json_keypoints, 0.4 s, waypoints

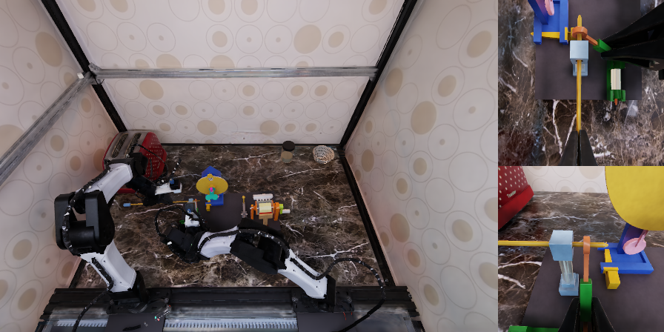R 294 151 60, 92 7 -39, 7 -100 0, 9. L 331 258 111, 3 -46 -89, -100 -7 0, 3. Camera -127 -56 885, 64 -1 -77, -1 -100 0
{"right": {"points": [184.3, 143.1, 107.0, 293.4, 165.4, 59.9, 295.4, 136.5, 59.9]}, "left": {"points": [327.4, 313.7, 217.3, 319.2, 257.2, 111.1, 342.5, 258.8, 111.1]}}

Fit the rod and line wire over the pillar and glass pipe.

{"right": {"points": [184.3, 143.2, 107.0, 293.7, 161.0, 59.9, 295.1, 141.0, 59.9]}, "left": {"points": [328.0, 296.6, 214.6, 321.4, 239.2, 109.0, 341.3, 240.4, 109.0]}}
